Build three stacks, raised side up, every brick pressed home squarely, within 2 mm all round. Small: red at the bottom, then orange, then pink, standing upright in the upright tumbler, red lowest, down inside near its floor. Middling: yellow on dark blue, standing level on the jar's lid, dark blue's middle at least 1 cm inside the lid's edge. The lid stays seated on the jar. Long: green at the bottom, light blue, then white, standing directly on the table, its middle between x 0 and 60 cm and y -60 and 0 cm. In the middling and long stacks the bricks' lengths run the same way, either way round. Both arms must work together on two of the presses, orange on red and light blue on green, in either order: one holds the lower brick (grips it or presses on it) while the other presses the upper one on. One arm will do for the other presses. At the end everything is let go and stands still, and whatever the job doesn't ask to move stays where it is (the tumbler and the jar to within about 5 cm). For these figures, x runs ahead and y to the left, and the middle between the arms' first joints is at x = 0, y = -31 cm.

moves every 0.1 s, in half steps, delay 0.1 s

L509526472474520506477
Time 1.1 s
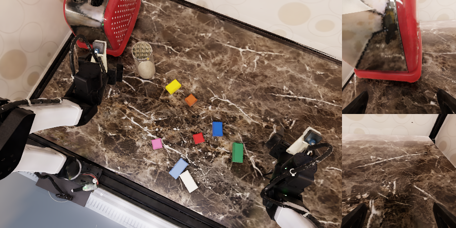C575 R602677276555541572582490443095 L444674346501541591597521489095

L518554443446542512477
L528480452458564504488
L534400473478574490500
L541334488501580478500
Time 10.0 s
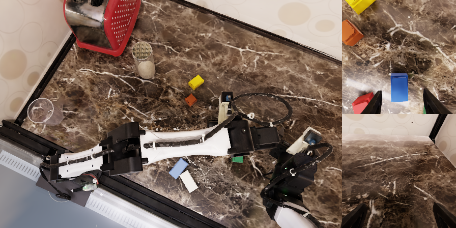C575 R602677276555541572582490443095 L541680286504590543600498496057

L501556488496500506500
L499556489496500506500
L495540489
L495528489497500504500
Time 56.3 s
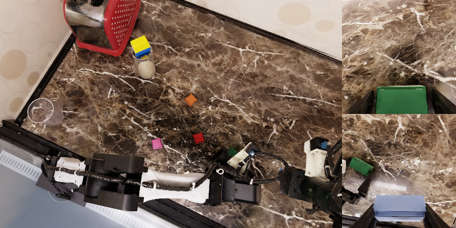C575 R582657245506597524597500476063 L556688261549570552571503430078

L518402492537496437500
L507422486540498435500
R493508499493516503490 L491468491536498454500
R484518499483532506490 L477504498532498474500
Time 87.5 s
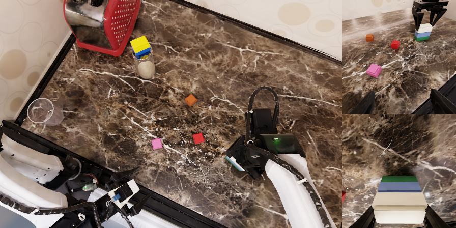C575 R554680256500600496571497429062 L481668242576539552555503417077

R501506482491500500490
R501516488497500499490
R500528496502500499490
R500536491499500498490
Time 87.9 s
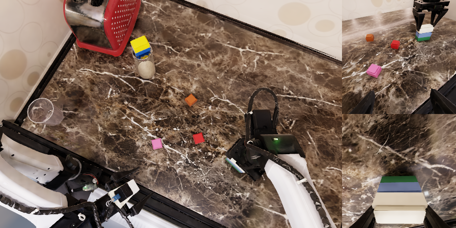C575 R554681255500600496571497429062 L481668242576539552555503417077

R499540483493500499490
R500544476487500500490
R499550470482500499490
R501548473482500499490
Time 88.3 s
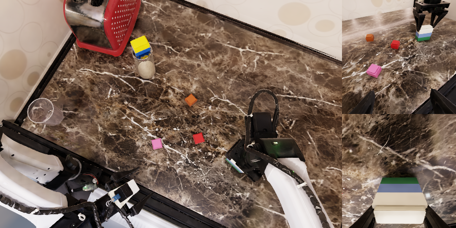C575 R554681255500600497571498429062 L481668242576539552555503417077

R499546474482500499490
R499546474484500499490
R499546474484500499490
R499530489490500498490
R499514503497500499490
R500506513504500498490
R499498518506500499490
R499498518506500499490
R499498518506500499490
R499500518506500499490
R499500518506500499490
R499500518506500499490
R499500518506500499490
R499500518506500499490
R499500518506500499490
R499500518506500499516
R499500518506500499516
R499500518506500499514
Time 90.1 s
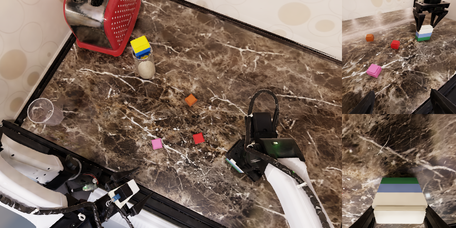C575 R554682255500600496571497429076 L481668242576539552555503417077

R499496522509500500500
R498494525511500499500
R498494525511500499500
R499494521509500500500 L491510518500494513479
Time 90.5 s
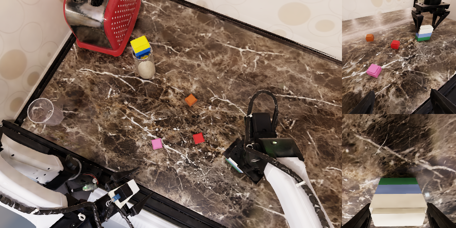C575 R554682255501600497571498429077 L481668242576539552555503417077

R499494516506500499500 L482520533500488529479
R501472511 L488522554485472538489
R503452507 L495520571473458541500
R501432530525488482500 L503520582462448542500
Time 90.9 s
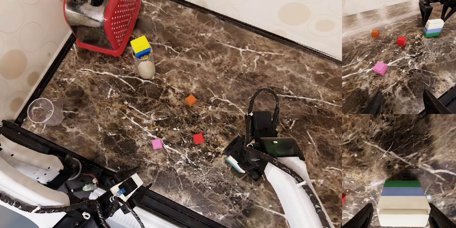C575 R554680258501600501571500429077 L482669249563550559566506425056

R498422547547476467500 L505522582455446541500
R478428557568466457500 L508528578451444541500
R463440563581462451500 L508530574448446540500
R455458559585464454500 L513530567444446535500
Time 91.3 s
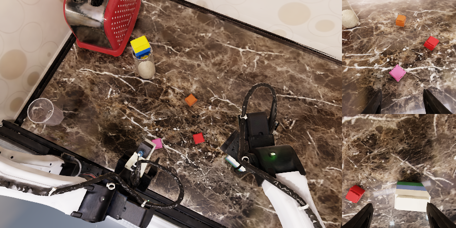C575 R551670264515595528581505442077 L486669265531572562588503452056

R452462562588466457500 L513528562440444532500
R444450566595464467500 L520526557437444525500
R436434567602460472500 L523526553436442519500
R421436559597448481473 L525524550435440512500
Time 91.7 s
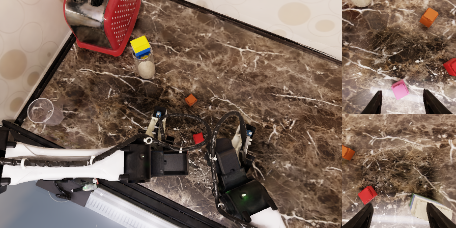C575 R542671269519574565594506465077 L492672280505589545598504482056

R409438551589436487473 L530524546434438509500
R405440551581430493485 L538522544433438503500
R399434554577426499500 L542522542433436498500
R416464541562434500500 L547520540434436491500
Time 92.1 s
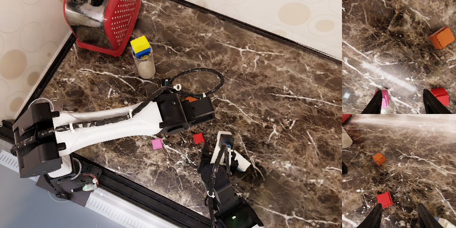C575 R531671274499549587600505498050 L502674293495598518599502515056

R437500525547442498500 L552520540434434487500
R469528505527460496500 L555520543440436480500
R487536495512472497500 L560520547443438478500
R486502498512482501500 L552518540452448478500
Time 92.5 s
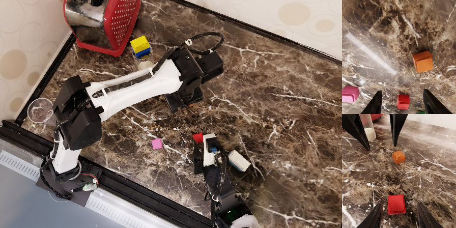C575 R526682274483544588598499519050 L512676306506600492589499547056

R486482502513488505500 L546518534459456479500
R486474504514490507500 L526514514467470487500
R492480502511492506500 L515512504474480492500
R493484499509494505500 L506510493481488498500
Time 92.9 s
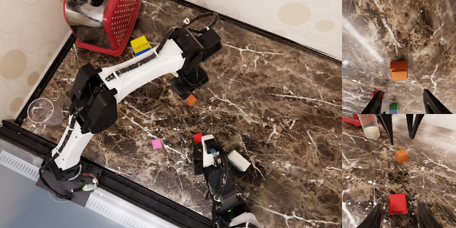C575 R525681275480541589597499523050 L518678314517597482579497562056

R495488498506494504500 L501510488485492500500
R496490500505496502500 L497510488487494501500
R498492501 L498510490489496501500
R498494501 L496512491490498502500
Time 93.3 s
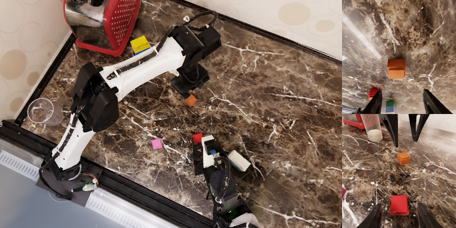C575 R525680275477539589597500525050 L519678313518596481577498563056

L496512491490498502500
L495512494492498502500
L496508495494498501500
L496502497
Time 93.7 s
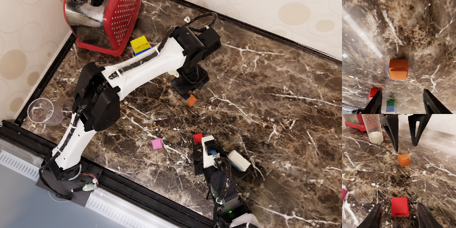C575 R525679275477538589597500525050 L518679313518596478577500564056

L496502497
L496502497
L496502497
L496504497
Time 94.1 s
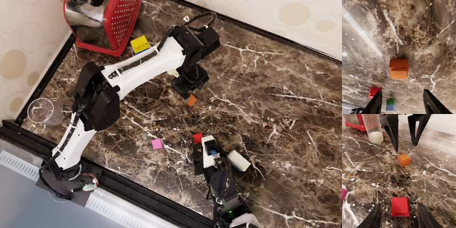C575 R525679275477538589597500525050 L518679312519595477577501564056

L497502499
hold
hold
hold
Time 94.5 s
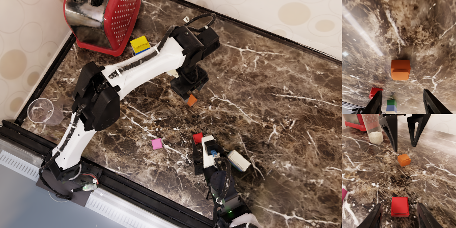C575 R525679275477538589597500525050 L518679312518595476577501564056

R495490509511498506500 L510518507505504496500
R491482519525498511500 L520536510507508492500
R495520513517498508500 L513552505506508495500
R503552505504498503500 L509560500503508496500
R504548500500500500500 L503552496502506499500
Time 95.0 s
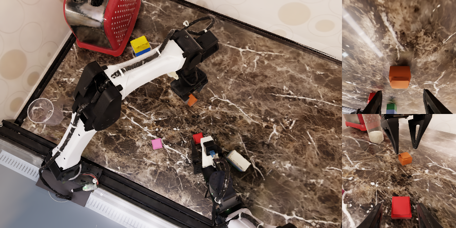C575 R524687275476538589597500525050 L518685312518595476577502564056

R503532501499500498500 L503538496502506499500
R499506503 L506520499
R500496504 L510510502503504496500
R499494503 L510506502503504496500
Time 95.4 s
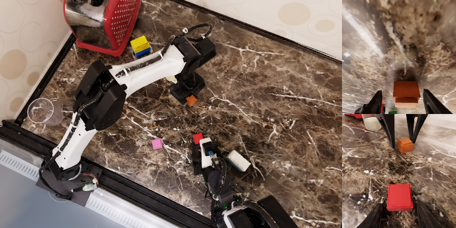C575 R525691275477540589597500525050 L517690311517595475577503563056

L509506500
R501500502503500501493 L509506500504504498494
R501500502501500502493 L509506500504504498494
L507506501
